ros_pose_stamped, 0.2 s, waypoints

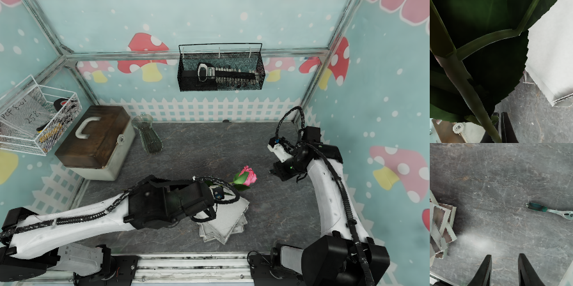R 290 -321 193, 34 18 -92, 46 -89 -1, 29. L 193 -1 241, 65 -13 -75, -76 -15 -64, 2. Camera -53 -79 796, 62 0 -78, 0 -100 0
right_pose: {position: {x: 0.2904, y: -0.3210, z: 0.1926}, orientation: {x: -0.953, y: -0.231, z: -0.192, w: 0.050}}
right_gripper: {position: 0.0288}
left_pose: {position: {x: 0.1933, y: -0.0010, z: 0.2411}, orientation: {x: -0.693, y: 0.626, z: -0.307, w: 0.181}}
left_gripper: {position: 0.0017}

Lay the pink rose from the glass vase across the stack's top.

right_pose: {position: {x: 0.2902, y: -0.3209, z: 0.1924}, orientation: {x: -0.951, y: -0.238, z: -0.192, w: 0.051}}
right_gripper: {position: 0.0299}
left_pose: {position: {x: 0.1804, y: -0.0451, z: 0.2049}, orientation: {x: -0.670, y: 0.679, z: -0.208, w: 0.216}}
left_gripper: {position: 0.0000}
